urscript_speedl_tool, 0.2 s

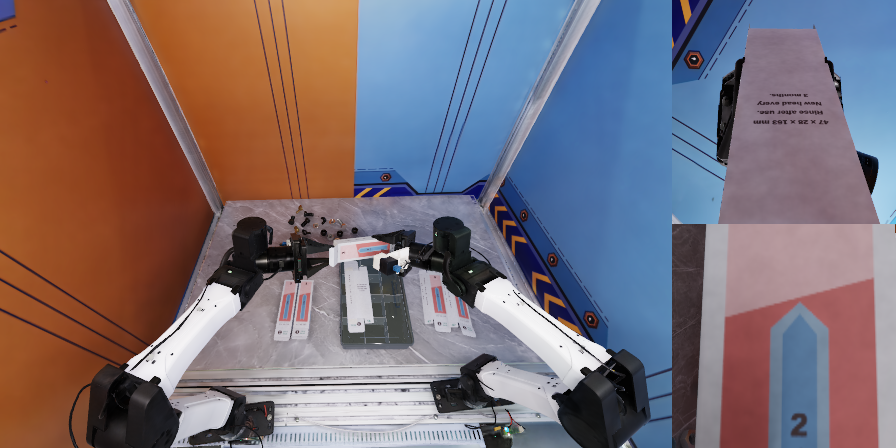R 85 561 431, -85 26 47, 5 -84 55, 48. L -31 531 387, 96 17 22, 2 -83 55, 27. Camera 847, -2 74 67, 100 3 0

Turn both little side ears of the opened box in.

speedl(in_tool([0.007, -0.003, 0.002, 0.01, 0.03, -0.01]), a=5) # right
rq_move(159) # right
speedl(in_tool([-0.021, -0.004, -0.070, -0.01, -0.01, 0.02]), a=5) # left
rq_move(185) # left
